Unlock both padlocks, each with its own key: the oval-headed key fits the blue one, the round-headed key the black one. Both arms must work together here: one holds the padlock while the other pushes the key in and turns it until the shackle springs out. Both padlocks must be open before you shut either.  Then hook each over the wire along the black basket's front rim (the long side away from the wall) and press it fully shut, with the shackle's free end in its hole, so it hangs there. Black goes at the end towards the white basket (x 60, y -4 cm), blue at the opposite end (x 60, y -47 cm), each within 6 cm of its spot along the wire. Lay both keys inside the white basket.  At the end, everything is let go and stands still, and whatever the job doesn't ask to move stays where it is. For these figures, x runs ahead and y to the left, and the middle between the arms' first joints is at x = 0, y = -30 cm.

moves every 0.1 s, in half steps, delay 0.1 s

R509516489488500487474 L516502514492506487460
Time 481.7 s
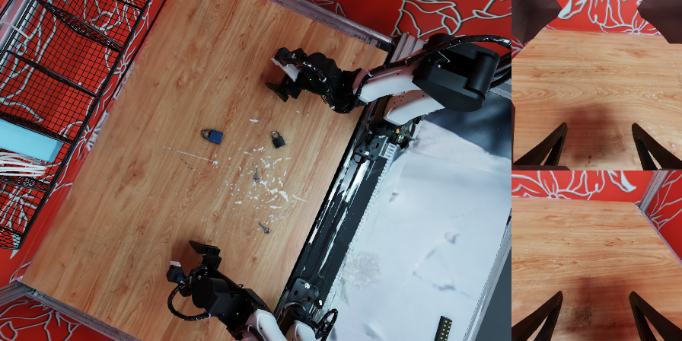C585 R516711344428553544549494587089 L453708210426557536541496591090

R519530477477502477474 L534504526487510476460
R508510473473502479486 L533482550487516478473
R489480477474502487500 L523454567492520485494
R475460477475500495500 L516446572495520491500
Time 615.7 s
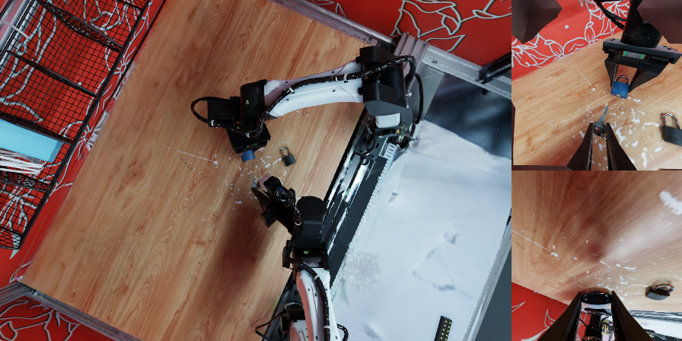C585 R496708282491592462593522530037 L503695258435548559574524563018

R491436461486496518490
R489436467486498518490
R486434472486498518490
R487434476486498518490
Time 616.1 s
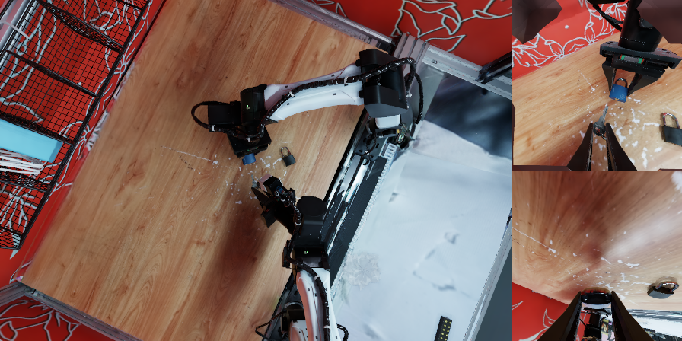C585 R496708280492592462593521531037 L503695258435548559574524563018

R487434476486498518490
R487434476486498518490
R487434478486498518490
R485440480488498518490
R486454486492498515490
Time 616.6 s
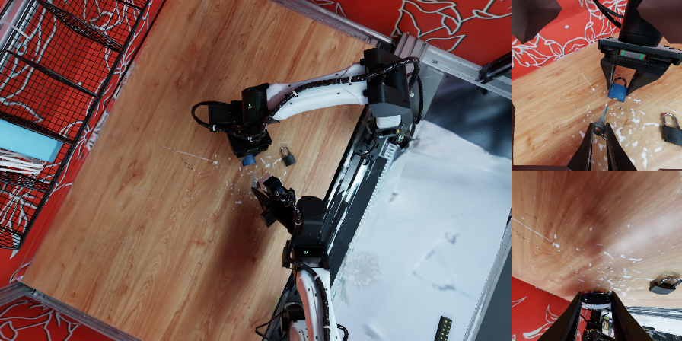C585 R496704278489591459592525530037 L503695258435548559574524563018

R489474491495500509490
R489490495
R492496499
R494500501
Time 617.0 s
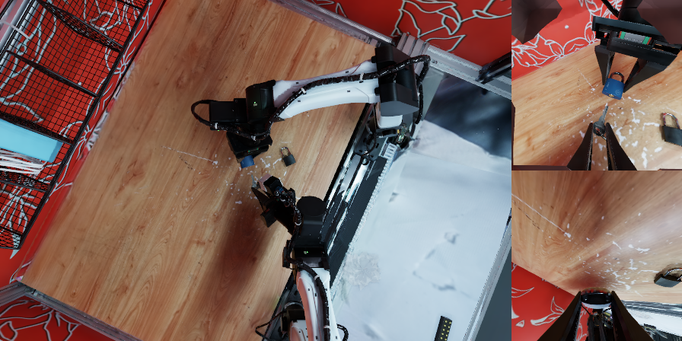C585 R495700277485589456591530530037 L503695258435548559574524563018

R496502503
R498504502
R500504502
R500504502
R500504502
R500504502
hold
R500504502
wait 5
R501504494 L498504498498500500490
R504504487 L498508498
R504504487 L498508498
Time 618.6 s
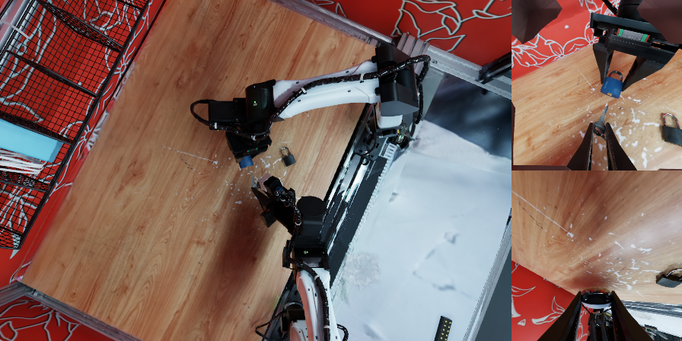C585 R494699276485588456591531529037 L503695258435548559574524562018

R506504485499500496490 L498510498496500501490
R508504487 L496508499
R508504487 L496508499
R508504487 L496506499
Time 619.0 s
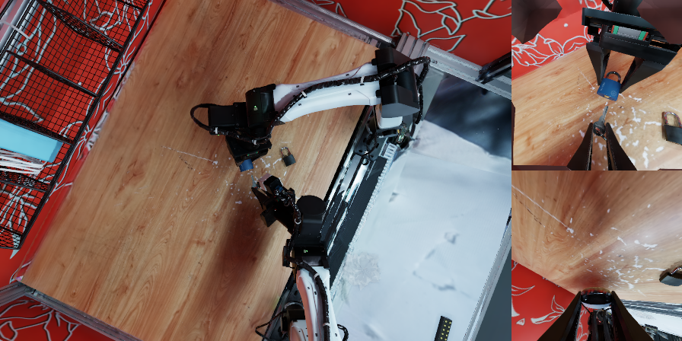C585 R495699274485588455590530530037 L503696258435549558574525562018

R508504487 L496504499
R507504493 L496502499
R506504497 L496502499
R506504499 L496502499
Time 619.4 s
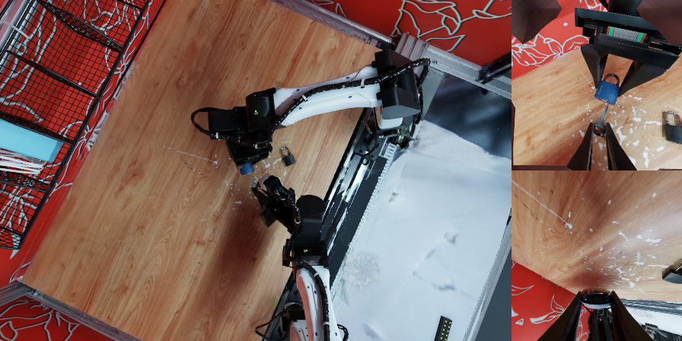C585 R495699272486588455591530530037 L503697258435549558574525562018

R506504501
R506504501
R506504501
R506504501 L502504498
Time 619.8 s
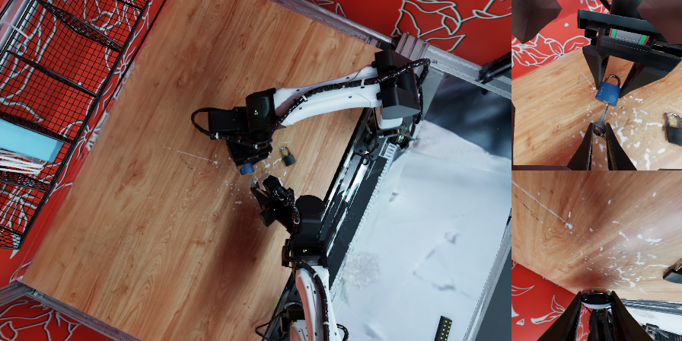C585 R495699272486588455591530529037 L502696258435549558574525562018

R506504499
hold
hold
R500496500
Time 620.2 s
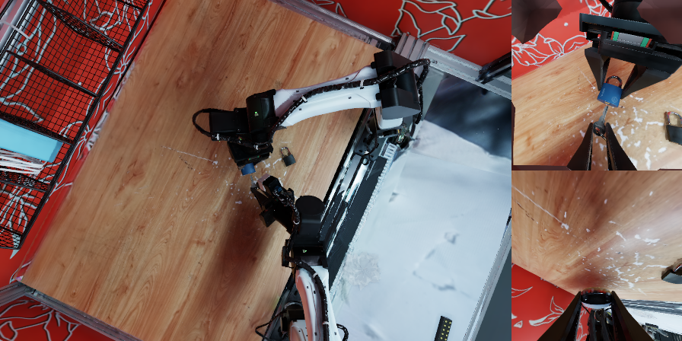C585 R496700272487589456591529530037 L502697258435549558574525562018

R498496500
R498496500
R498496500
R500496500
R500496500
R500496500
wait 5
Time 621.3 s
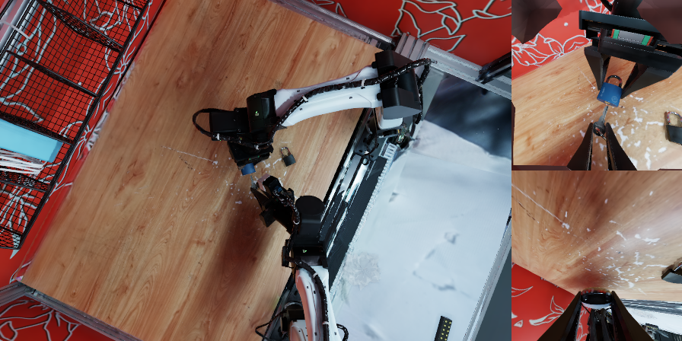C585 R496700272486589456591529529037 L502697258435549558574525562018

hold
R500500498500500498490 L500502500
R501500496 L500504500498500500490
R501500494
R501500494
R501500494
R501500496
R501500494
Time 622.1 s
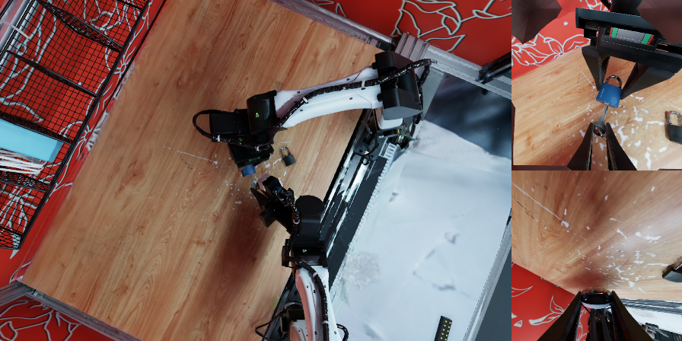C585 R496700271486589456591529530037 L502697258435549558574525562018

R501500494500498498490
R503500492497498496490 L500498502
R505498491 L503498504
R506498487 L501496504502500500490
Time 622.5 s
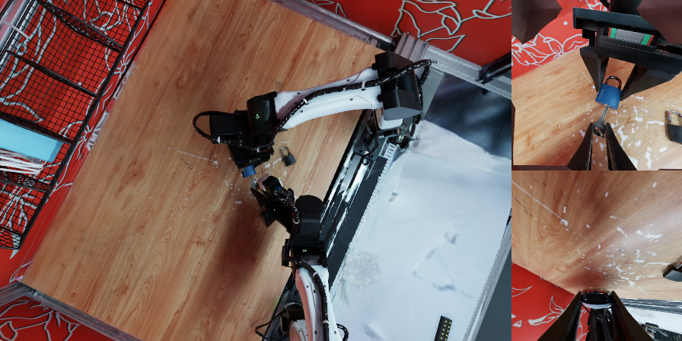C585 R496700270487589456591529530037 L502698258435549558574525562018

R508498483495498495490 L499494504
R509496481493496495490 L499492506
R509496479493496495490 L501492508504500499490
R509496481493496495490 L501494508
R508496483493496495490 L501494506
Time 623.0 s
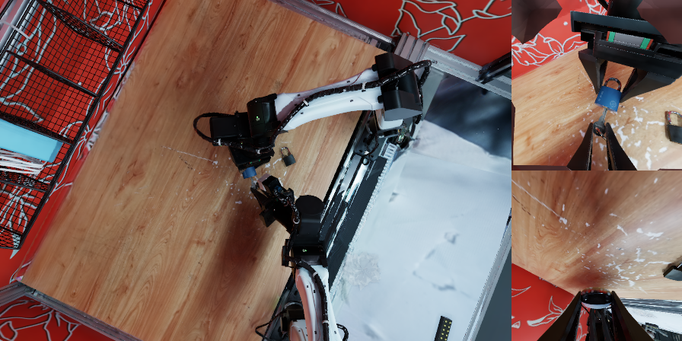C585 R497700269487589456591528530037 L502697258435549558574525562018

R506496487493498495490 L501494506
R506496487493498495490 L501494506
R506496487493498495490 L499494506
R506496487493498495490 L499494506
R506496487493498495490 L501494506
R506496487494498497490 L501494506
R504496487494496497490 L501494504
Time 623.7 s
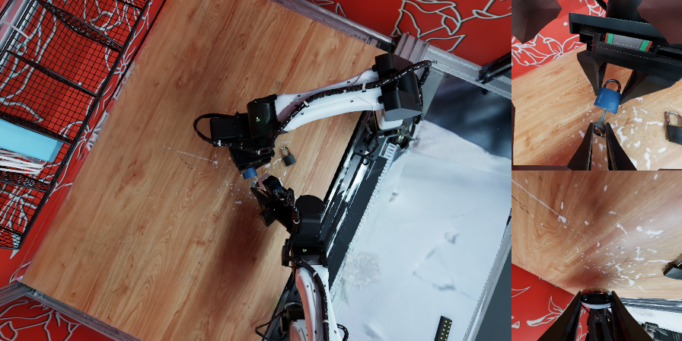C585 R497700269488589456591527530037 L503697258435549558574525562018

R504496487494496497490 L499496504
R502498488494496497490 L501496504
R503500490494498499490
R498506498 L502504498
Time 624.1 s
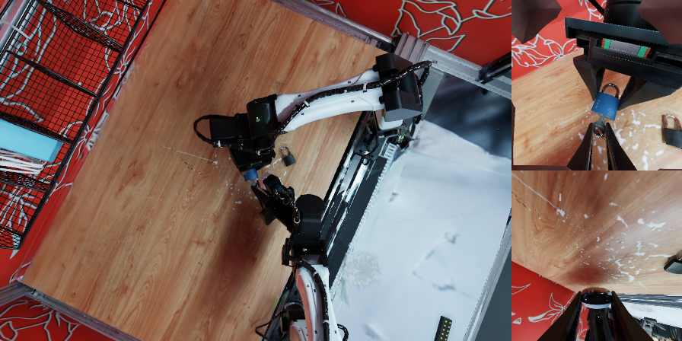C585 R498698268489588453591527530037 L503696259435548559574524563018

R496508501 L499506496
R496506501 L499506496
R496506503 L501506496
R496506503 L501504496
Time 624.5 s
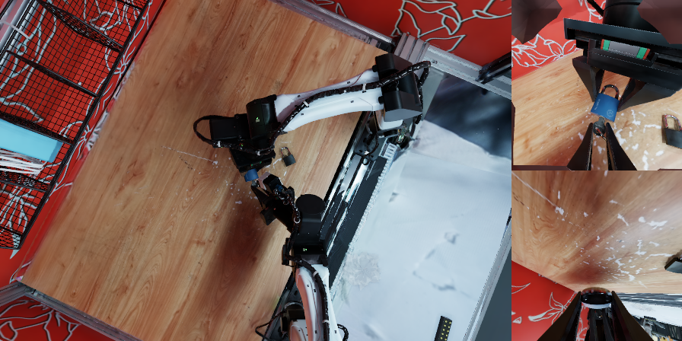C585 R498699267490587453592527530037 L503696259435548559574524563018

R496506503 L501504496
R496504503 L499504496
R496504503 L499504496
R497504505 L500504498
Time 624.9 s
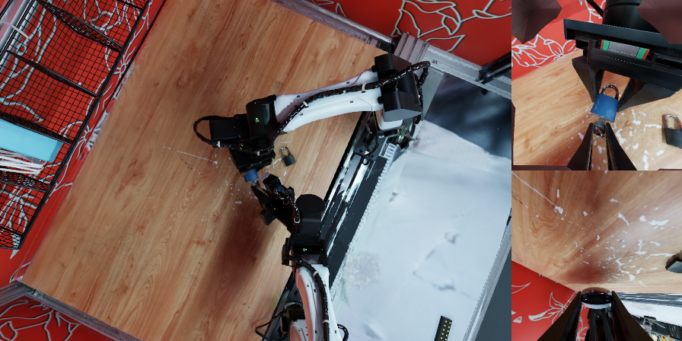C585 R498699267490587452591527530037 L503696259435548559574524562018

R497504505
R497502505
R497502505
R497502506
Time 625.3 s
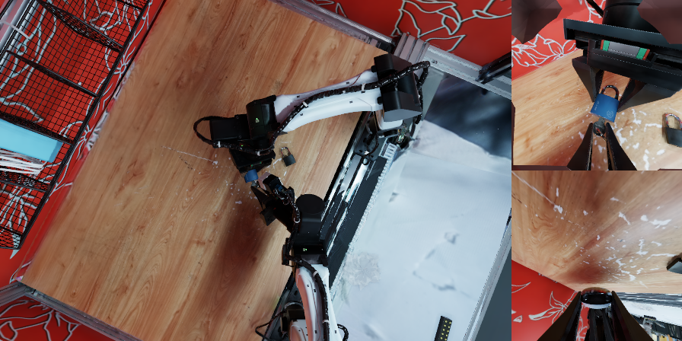C585 R498699267490587452591527530037 L503697259435549558574524562018

R498502500 L502498500
R499500494502498500490 L502494500500500498490
R504500485 L502494502501500496490
R505498481500498498490 L503492506
R507496481 L505490507504500497490
R509494479497498496490 L503484508506500499490
R513494474495496497490 L499482506508500501490
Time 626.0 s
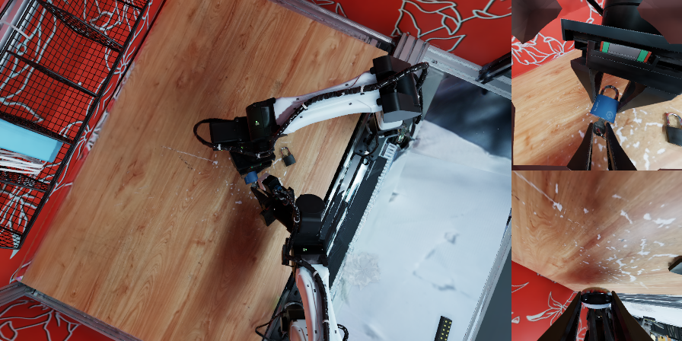C585 R498700266490587452591527531037 L502697258435549558574524563018

R514492472495496495490 L495480507508500503490
R514492472495496495490 L499480510508502501490
R516492470493496495490 L504480514508504499490
R516492470493496495490 L504478514510504499490
R516492472493496495490 L504478514510504499490
R516492472493496493490 L504478514510504499490
R516492472493496493490 L504478514510504501490
R516492472493496493490 L504478514510504501490
R517490474493496495490 L504478514510504499490
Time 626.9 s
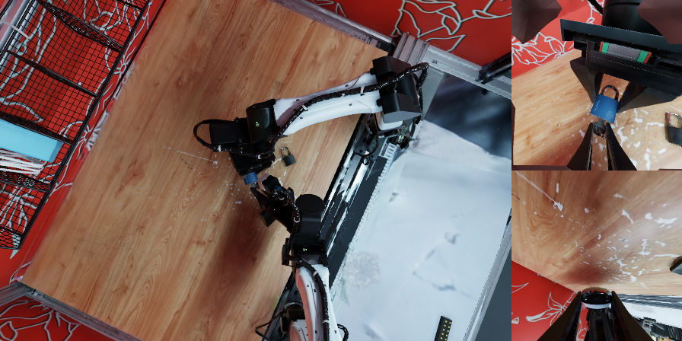C585 R498700265490587453591527531037 L502697258434549557574524563018

R517490474493494495490 L502478514510504499490
R517490474493494495490 L504478514510504499490
R518490471493494495490 L504478516507504509490
R518490469491494493490 L504478516506504517490
R518490469491494493490 L504478514500504532490
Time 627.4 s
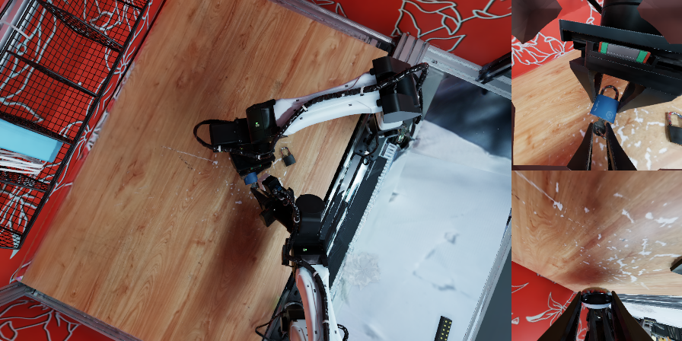C585 R498700265490587453591527531037 L502697258434549557574526563018

R518490471491494493490 L504482516498502543490
R519490473491494493490 L502482516495502549490
R519490473491494493490 L502482516493502551490
R519486473491494495490 L502482514491502552490
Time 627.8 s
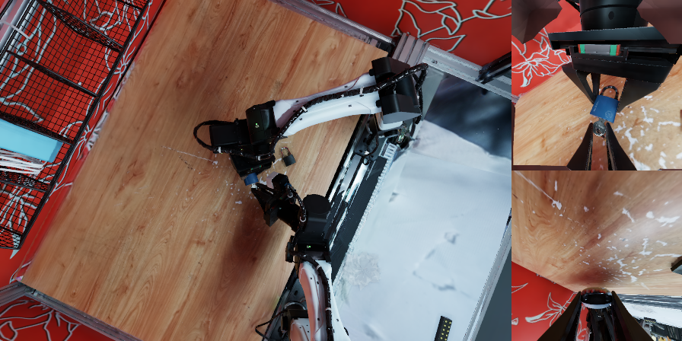C585 R498700265490588453591527531037 L503698258426539555567544560018

R519486473491494495490 L502482514489504552490
R518486471491494493490 L502480514492504545490
R518486471491494493490 L502480514493504539490
R521486473491494493490 L502480514494504533490
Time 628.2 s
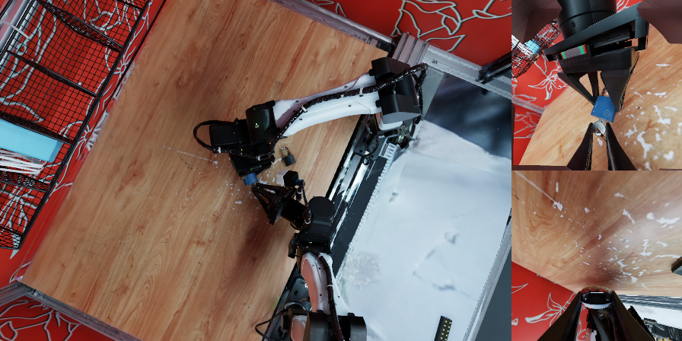C585 R498700265490588453591527531037 L502698258419525553555564555018

R520486471491494493490 L504482514496504531490
R522486473491494493490 L504482516494506533490
R522488473491494491490 L506482515493506537490
R524486472491494491490 L506482515496506527490
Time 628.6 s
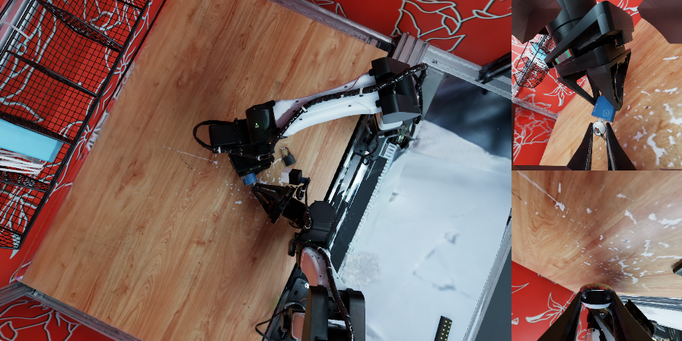C585 R497700265489588453591528531037 L502699258415513551541576550018

R524486472491494491490 L506480515500508516490
R524486470491494491490 L506480513506508499490
R524486472491494491490 L506482513511506488490
R524488472491494491490 L508482515515506478490
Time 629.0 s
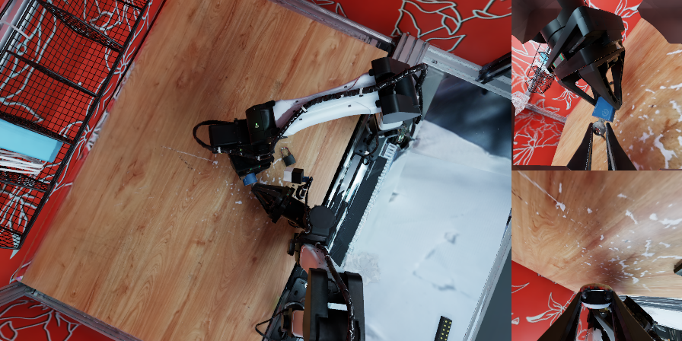C585 R497700265489587453591528531037 L502699258414509551537580547018

R525488474491494491490 L508482517518508471490
R520490485497496492490 L506484515521504463490
R514494498501500494490 L504484516524502454490
R512494500 L502484518527502448490
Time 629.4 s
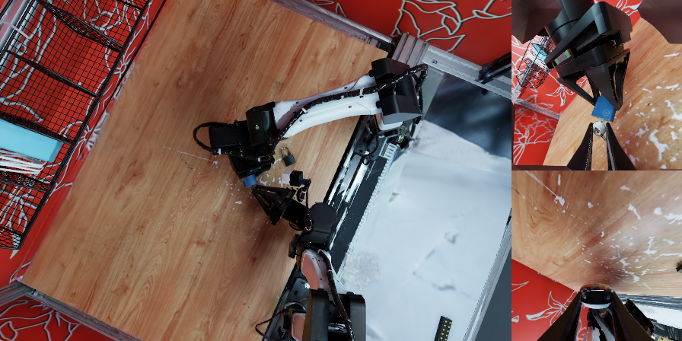C585 R497700264489587452590529532037 L502698256416517551545574550018

R510494501 L503484520529502444490
R512496500 L503484520531500443490
R512496500 L503484520530500441490
R512496500 L503484520530500441490
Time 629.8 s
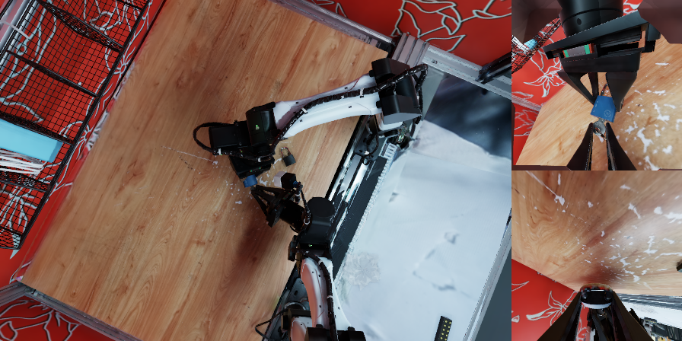C585 R497700264489587452591529531037 L502698256421532553561556556018

R512496500 L505484520530502441490
R512496500 L505482520527502450490
R512496500 L505482520525502458490
R502500518508504497490 L504490512511494478490
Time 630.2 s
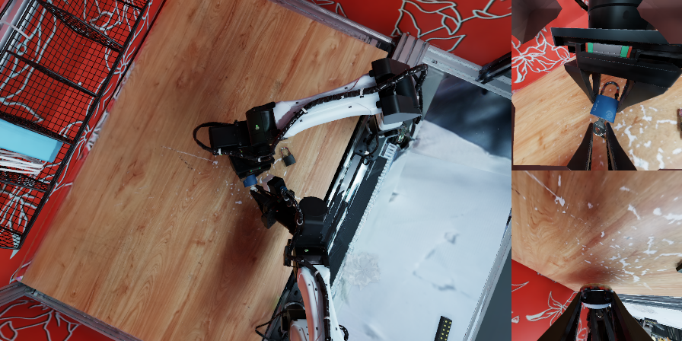C585 R497700264489587452591528531037 L502697256431545556572534561018

R492504533514508502490 L502496502497486496490
R482506547519510505490 L497500492484490498490
R476508558523512509490 L491506481475494495490
R469506565526514511490 L489510475477500491490
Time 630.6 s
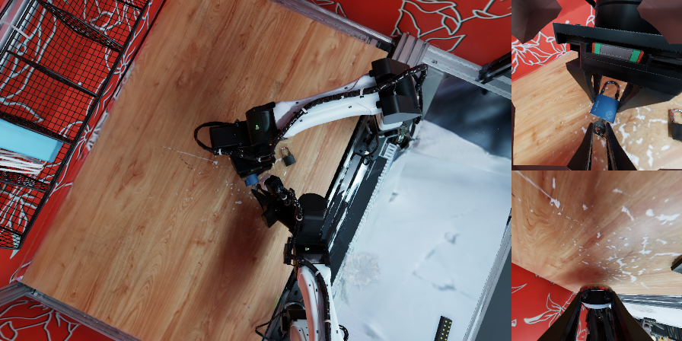C585 R498700264491588453591526532037 L503698257433551554573529563018

R464506574528516512490 L490516473480506489490
R464506574528514512490 L491514475488502498490
R464506574526514513490 L491512477491496509490
R462506578526514513490 L493510477488488518490
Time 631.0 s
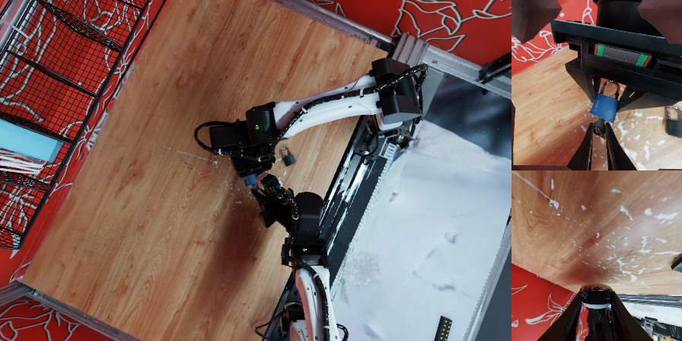C585 R498700264491588453592526530037 L503697257437555555575526561018

R461506580526514515490 L491508475485482520490
R459506584526516515490 L488510473480486513490
R455506587526518515490 L486510472476494503490
R454506589526518515490 L484512470481502497490
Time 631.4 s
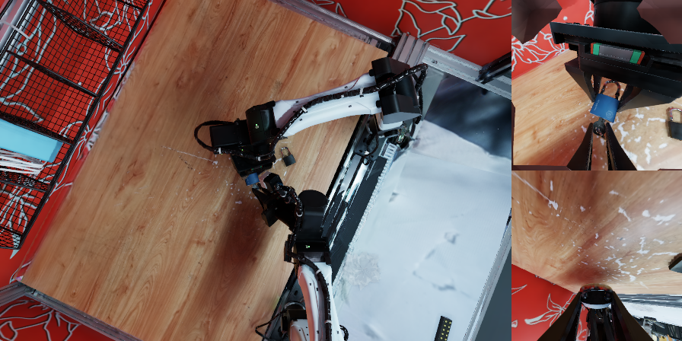C585 R499700265491588453592525531037 L503697257434553553573529562018

R452506593528520516490 L488516469485508492490
R453506595528520516490 L490516471490502501490
R453508597530520516490 L492516471492496513490
R451508602530520516490 L492514471487488520490
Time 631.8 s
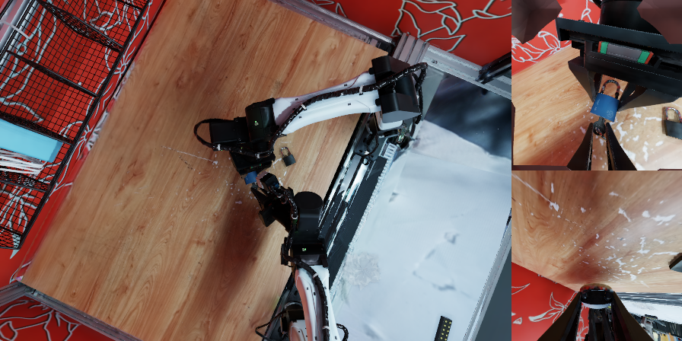C585 R498700266491587452592526529037 L503697258438555556576524561018

R450508606530522516490 L490512469481480523490
R450508606530522516490 L487514467478486513490
R456504589526518517490 L486510472478492503490
R463502570522512515490 L484494484491500495490
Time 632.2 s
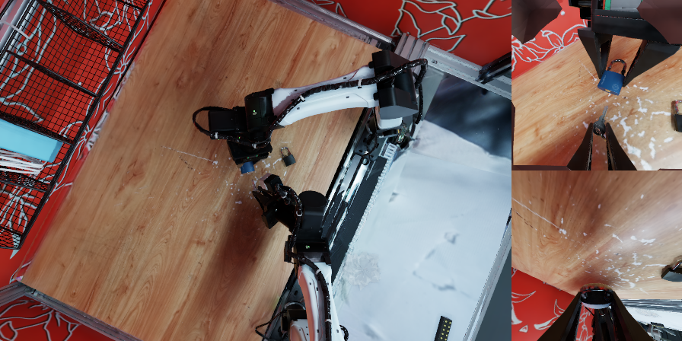C585 R495701275486590458594526524037 L503701254434557549573534559018

R466500563520510513490 L487488494501506492490
R471500556520510511490 L492482499505506493490
R471500556520510511490 L496486499504504497490
R473500554518510512490 L497492496
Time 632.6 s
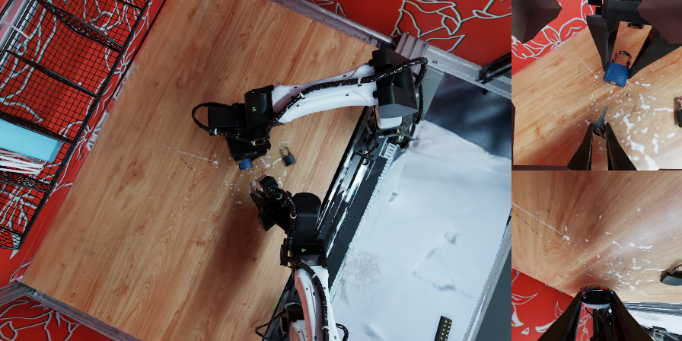C585 R494701275485590459593526524037 L502700254438560551576530558018

R473500552518510512490 L495494495
R473500552518508512490 L493494495
R475500552517508510490 L491494493
R478500545517508510490 L491494493
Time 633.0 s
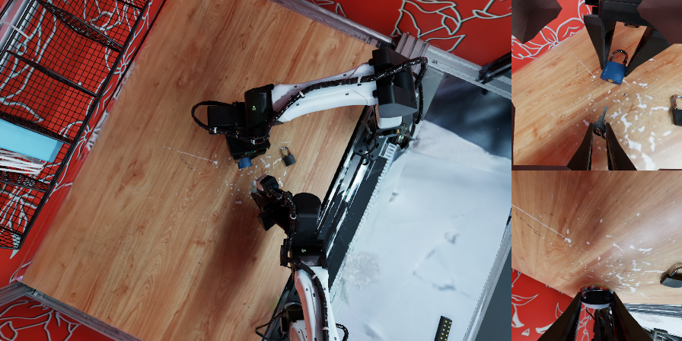C585 R493701277484590460593527523037 L503700254439560551577529557018

R482498533513506508490 L493494495
R488496516509502507490 L496494499
R493496507505500503490 L496496499
R497494505 L496496499
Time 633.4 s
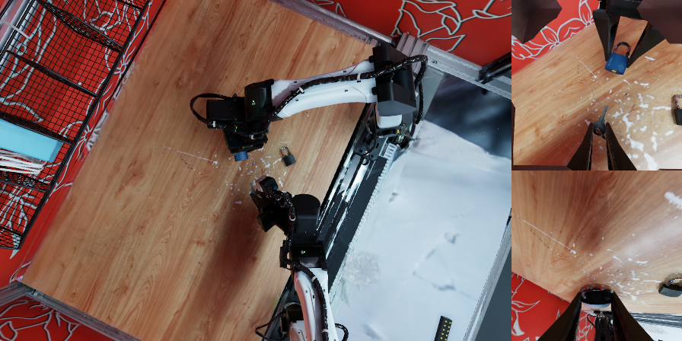C585 R491702282480592466593529523037 L502700254439560551577530557018

R498494500 L496496499
L498496498
L498498500
R504500499
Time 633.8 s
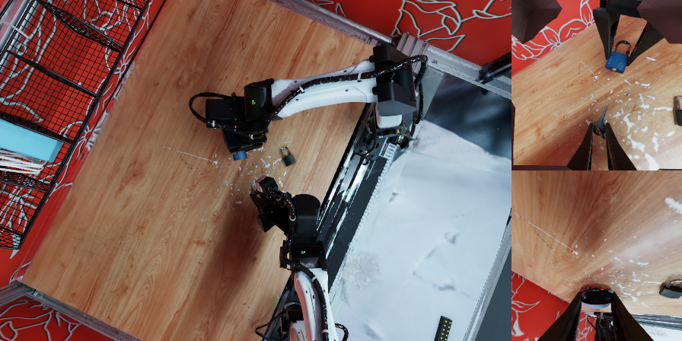C585 R490701282479592467593529523037 L502700254438559551576530558018

hold
R504500499
R504500497
R504500497
R504500497
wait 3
R514508516505486495490 L484492502498500498490
R529518534511474492490 L468484504495498495490
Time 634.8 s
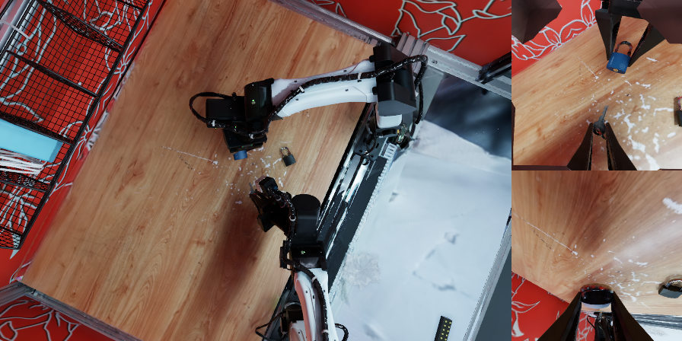C585 R491701282480592467593529523037 L501699253437559551575530558018

R533524552515468490490 L447468511499494492490
R532532560514468488490 L440452522503492490490
R533536564514470486490 L441446526505492489490
R525536547512476486490 L463464521501498492490
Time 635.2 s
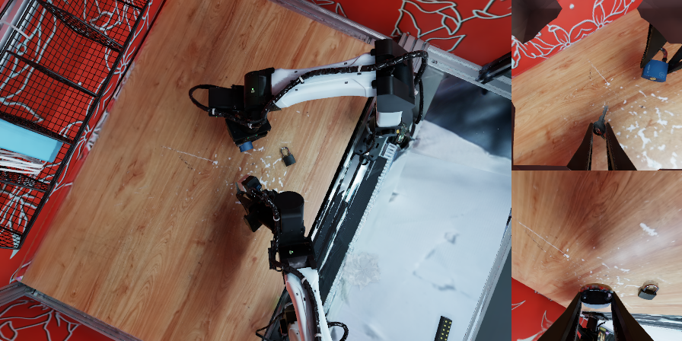C585 R495702290485594468590526536037 L491694254434559547571528565018

R531542546512476482490 L463472513499498490490
R535542548511474480490 L459478510497498490490
R538540555511470478490 L443466510499494490490
R533536546509478481490 L459472514501498492490
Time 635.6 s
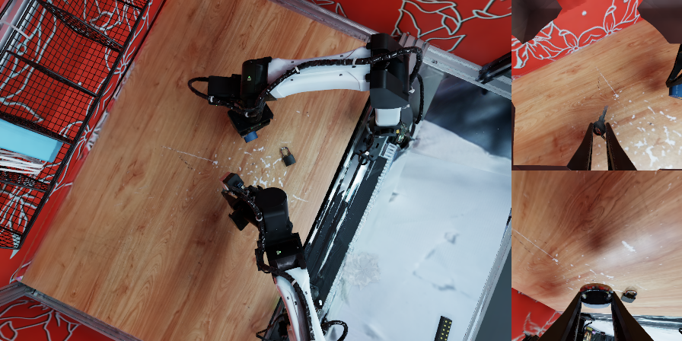C585 R498704297492595471586521546037 L482687255432559544567525570018

R534532544507476481490 L461470509501498492490
R538528543507474479490 L456470504501498490490
R542526553505472479490 L442460502503496490490
R536526543505478481490 L456468504503498492490
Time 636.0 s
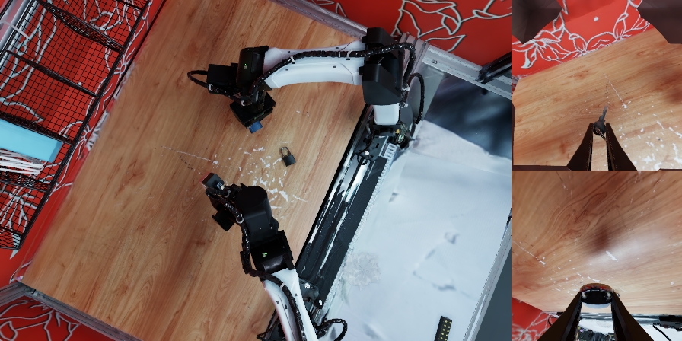C585 R500705304499596473581517556037 L473680255431559542563522575018

R538530541503478479490 L460470503501500492490
R541532537503476479490 L460472500501500492490
R542534541501476478490 L445460495503496492490
R539530533501480480490 L457466498503498494490
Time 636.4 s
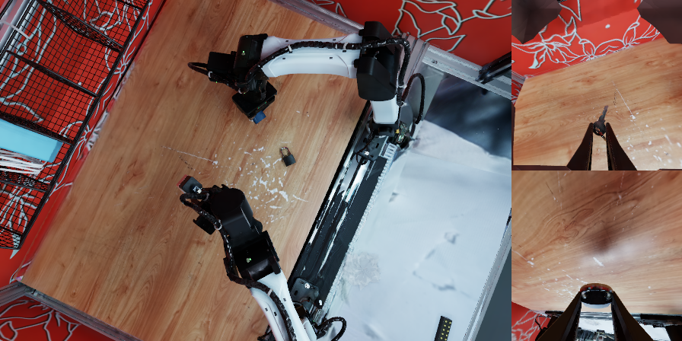C585 R503705310504596474576514564037 L464674254429558539559519579018

R539532533499480480490 L461466495503500494490
R540534529499480478490 L460468491503500494490
R545538532497478476490 L448460487503498494490
R540536527499482478490 L458466492503498494490
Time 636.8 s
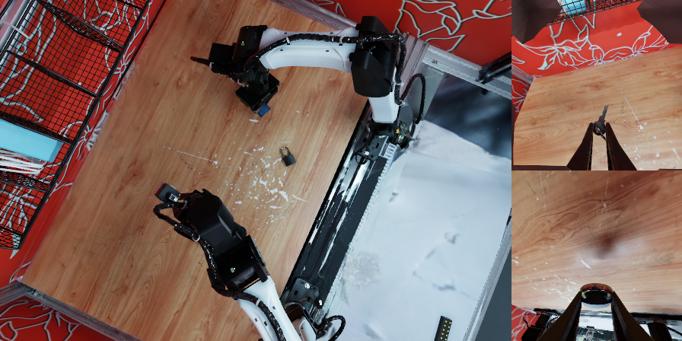C585 R506707315509596474571512570037 L455667250427558537554516582018

R542538525497482478490 L462464491503500495490
R544538524497482478490 L462466487503500494490
R546542528495482476490 L451460479505498493490
R543538522497486478490 L459466483505500495490
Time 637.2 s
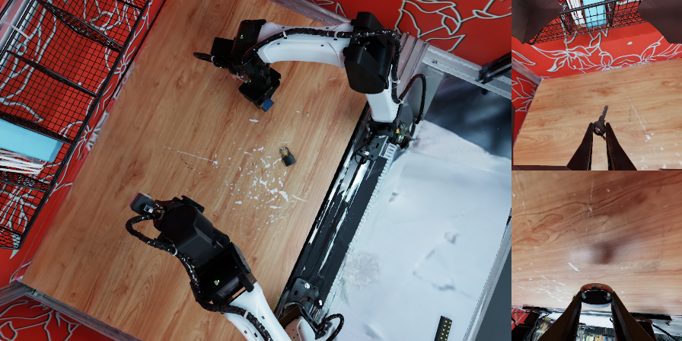C585 R509709320514596474566510575037 L447661246425557534549514586018

R541538517497488478490 L465466483505500495490
R540536513497488478490 L467464480503502495490
R542542514495490476490 L458452473506500497490
R542540512495492476490 L465462481
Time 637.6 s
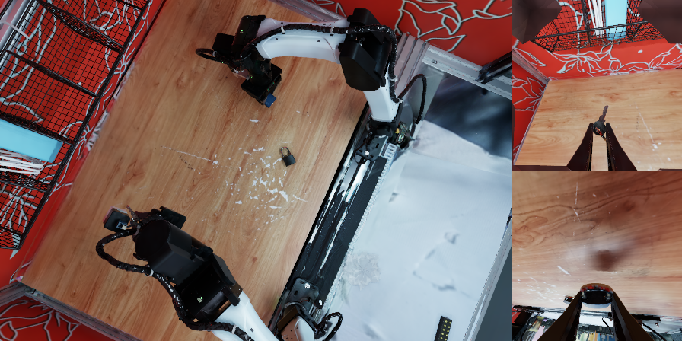C585 R510711323517595475562510578037 L439654240423556531545511589018

R540540509497494478490 L469464478506500497490
R536538501497494480490 L471466478503502495490
R536540499497494480490 L461458469505500495490
R536540499497496480490 L468464474
